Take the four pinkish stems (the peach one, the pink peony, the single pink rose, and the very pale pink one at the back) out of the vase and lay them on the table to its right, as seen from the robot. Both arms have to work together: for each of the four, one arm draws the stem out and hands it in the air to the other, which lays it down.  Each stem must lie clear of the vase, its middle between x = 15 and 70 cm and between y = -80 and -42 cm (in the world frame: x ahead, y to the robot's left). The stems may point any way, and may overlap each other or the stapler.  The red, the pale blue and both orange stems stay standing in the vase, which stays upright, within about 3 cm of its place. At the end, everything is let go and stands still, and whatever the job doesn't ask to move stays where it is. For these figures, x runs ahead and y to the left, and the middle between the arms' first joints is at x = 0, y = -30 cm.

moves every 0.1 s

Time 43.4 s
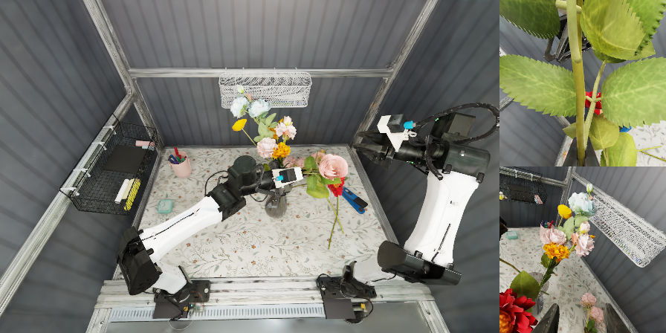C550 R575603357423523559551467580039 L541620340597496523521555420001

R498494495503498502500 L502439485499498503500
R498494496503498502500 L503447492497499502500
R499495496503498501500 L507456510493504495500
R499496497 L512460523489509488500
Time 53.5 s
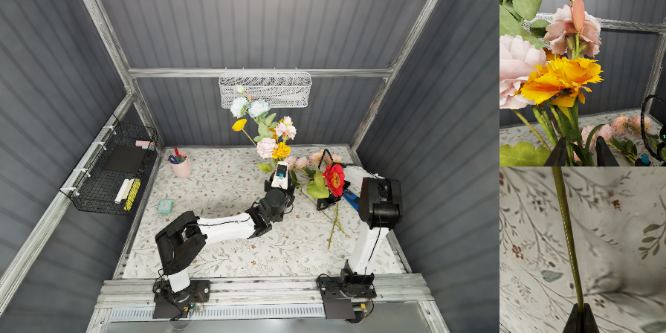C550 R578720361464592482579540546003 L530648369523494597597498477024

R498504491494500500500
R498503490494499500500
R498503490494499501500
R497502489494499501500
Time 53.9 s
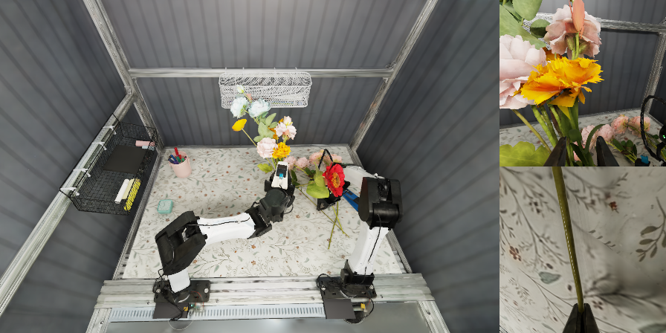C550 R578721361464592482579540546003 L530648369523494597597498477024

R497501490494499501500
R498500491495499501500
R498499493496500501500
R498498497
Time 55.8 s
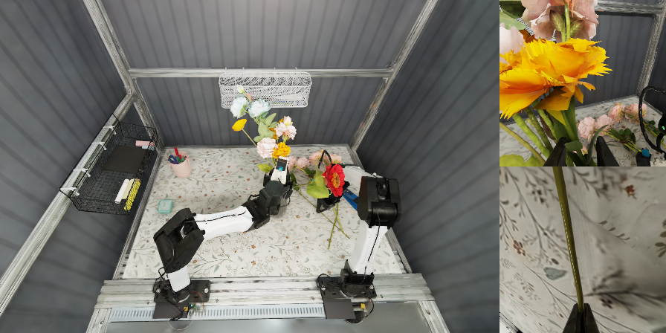C550 R578721359463590477579543544003 L532652376533505594594502467024

L513504506487522507500
L517501494489520506500
L520499487489519505500
L522499484489518505500
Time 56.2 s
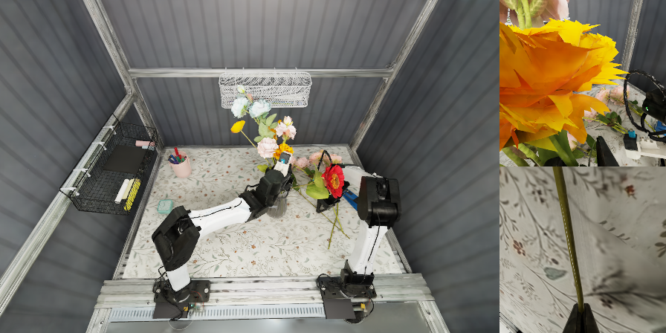C550 R578721359463590477579543544003 L537655377547518586587504451024

L523499483489518505500
L523501483489518505500
L523506483488517506500
L520511486489515507500
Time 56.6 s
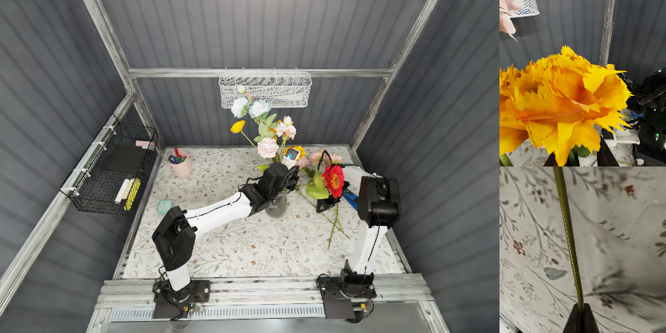C550 R578721359463590477579543544003 L544651373559526576579501439024

L518515488490513507500
L508514487492509506500
L499510485494506504500
L488500481497501502500
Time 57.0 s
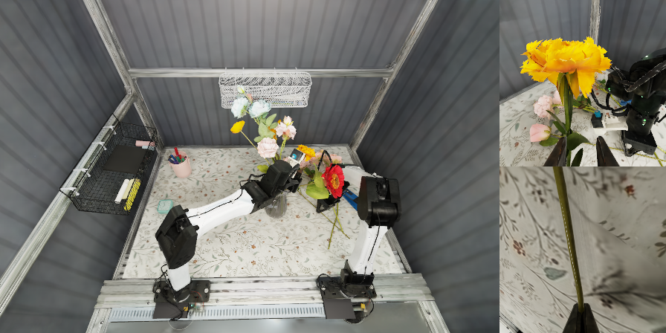C550 R578721359463590477579543544003 L546655371563534570574501433024

L480492477500497500500
L472481478507483496500
L468470481514469493500
L471467489517465491500
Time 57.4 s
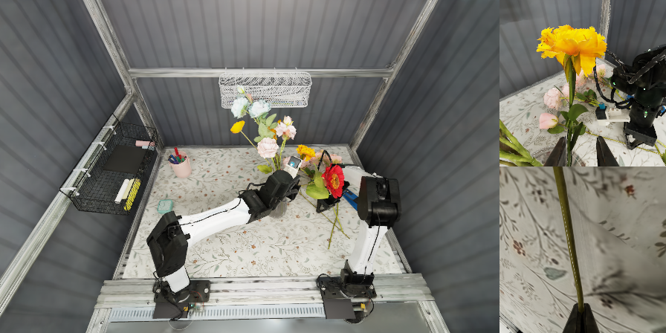C550 R578721359463590477579543544003 L542654364553531579582504443024

L470470498516465490500
L471476505512474492500
L476483506507482494500
L483491504504490496500
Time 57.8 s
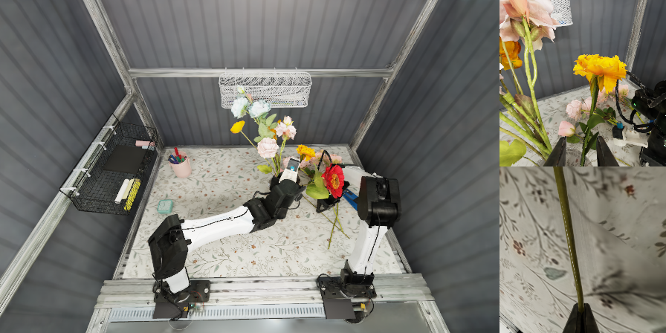C550 R578721359463590477579543544003 L537648364536519591593505463024

L488495502502494497500
L491497500502497498500
L493498499
L494498499
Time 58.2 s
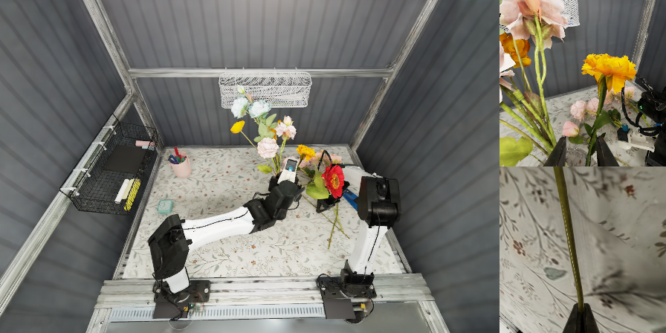C550 R578721359463590477579543544003 L536649365533518593594505466024

L495494499
L497492499
L498493498
L499495499
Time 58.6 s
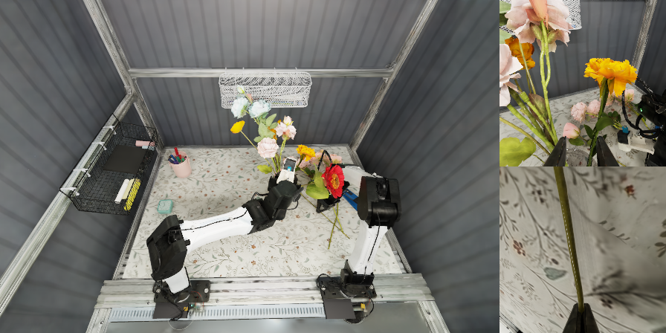C550 R578721359463590477579543544003 L535647364533516593594503466024

hold
hold
L501502500
L501502500
L501502500
L501502500
L501502499
L501502500
L500502500
L500502500
L501502500
L501502500
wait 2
R500500500500500500522 L497498505505497503500
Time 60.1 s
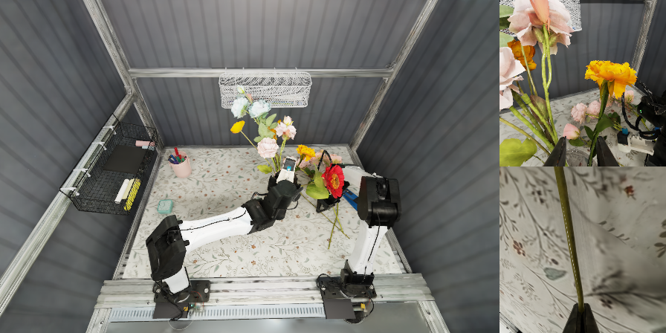C550 R578721359463590477579543544003 L535646364533516593594503466024

R500500499501500500522 L493494512510494505500
R502493500500500500515 L487486522519489509500
R503486501 L481481532527485511500
R507465501501500499505 L484481540526482510500
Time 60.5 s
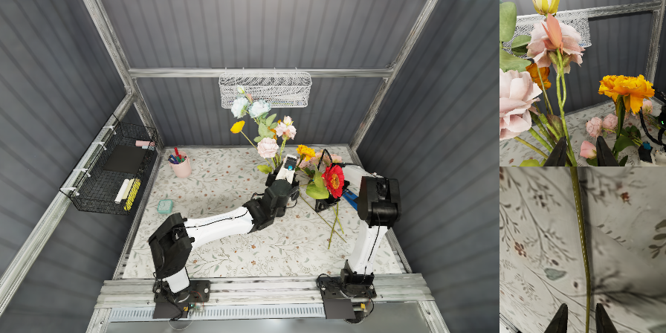C550 R578720360463590478579543544025 L532643370525502597595517475024

R511448499501500499505 L489482542522480509500
R524439480510502496507 L497480539515481504500
R535435462519504493505 L501475536510483499500
R546442442527506489506 L500477532506486496500
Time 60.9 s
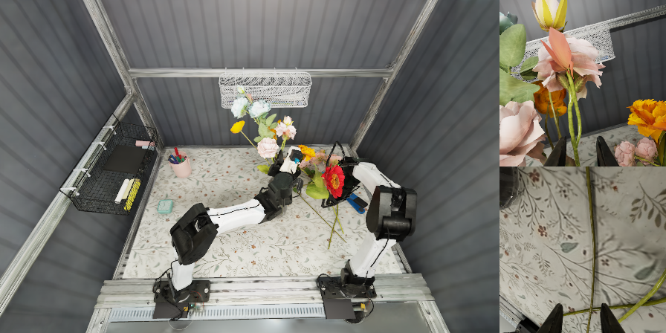C550 R582706358464592488580537546033 L532641381510491599596527493024

R550453439532506487500 L498484531503488496500
R549461444535506484505 L498496526501491498500
R548463451536506482500 L499504521499493500500
R536449466535506478500 L501509513498496501495
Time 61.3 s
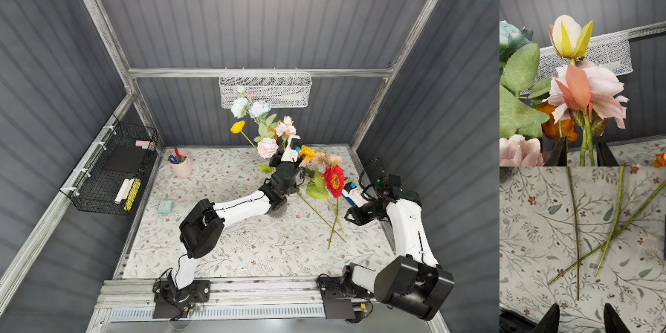C550 R596689338477594526589510544039 L531634389499486599598522504024

R524437475533507476500 L502509508498498502495
R512429483530507475500 L502508506499499501490
R511423485529511475500 L502508506499499501490
R510420487528512475500 L502508506499499501492
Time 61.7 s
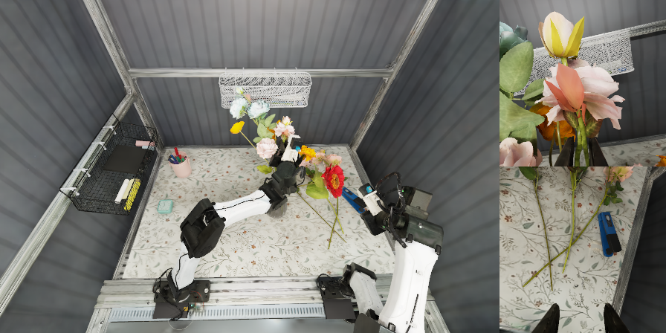C550 R601663330505577563589468532039 L531635390499487599597522504010

R508418488529512476500 L502508506499499501495
R502420493527504476500 L502507505499499501495
R498419497528498474500 L502507504499499501495
R495418501528493473500 L500499502500499501495
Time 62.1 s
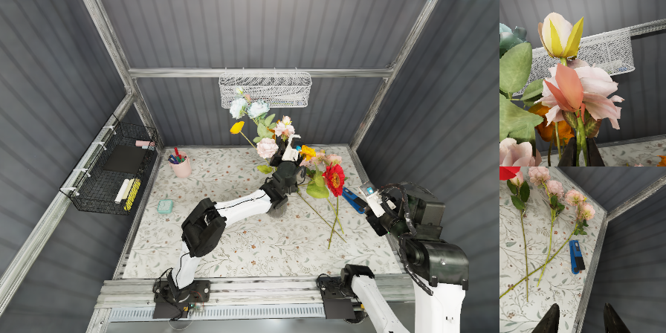C550 R594640328510557581574441532039 L531635390498487599597523505007

R497418503529493474500 L499492499502499501505
R503422503528497477500 L498476495505499501500
R508426505527501479500 L496460491508499501500
R513443506521507484500 L494446487511499500500
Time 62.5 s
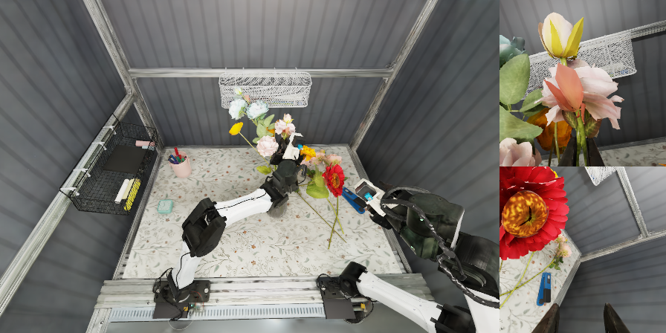C550 R584619328496535594551420532039 L531631390497484599596526507007

R519459504517511488500 L493436484513500498500
R525475502512515493500 L492431481514500498500
R524484500508513496500 L491427479515501497500
R520488500506510499500 L486421476514502496500
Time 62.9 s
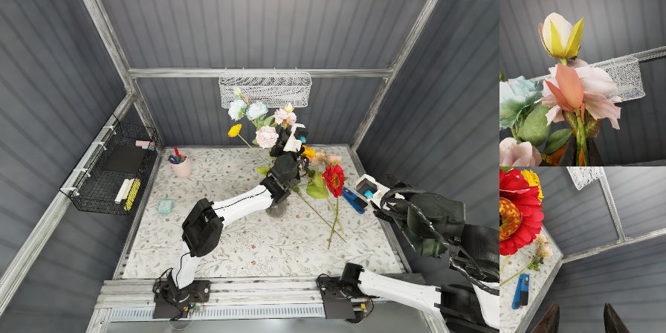C550 R587613329503527596544413523039 L529618389494476597596526512007

R515490500505508500500 L483416473513503495500
R510491500505506502500 L479409470512505494500
R505491500505503503500 L474402467511505493500
R507491500505504504500 L472401465510506493500
